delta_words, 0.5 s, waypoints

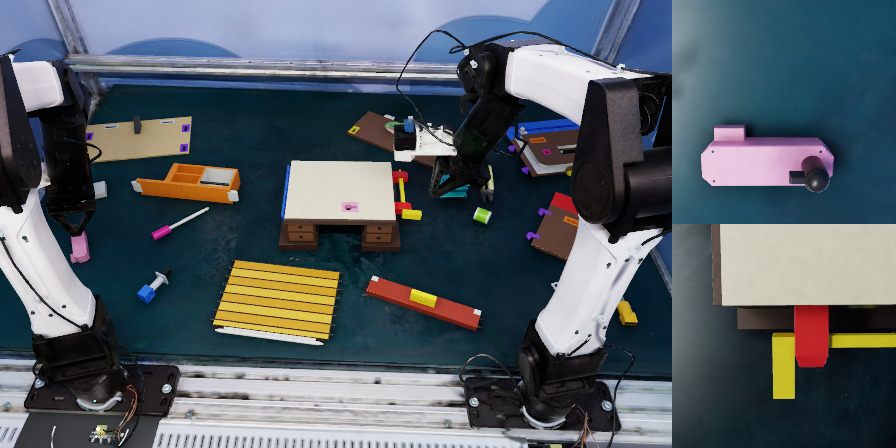R 166 563 593, -36 93 2, 3 -1 100, 0. L -439 608 576, -25 96 -10, -42 -1 91, 68. Camera 686, 0 74 68, 100 0 0

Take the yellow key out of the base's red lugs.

R left 22 down 56 near 2 tipnear 1 open 32 L right 2 near 2 tipnear 1 open 1
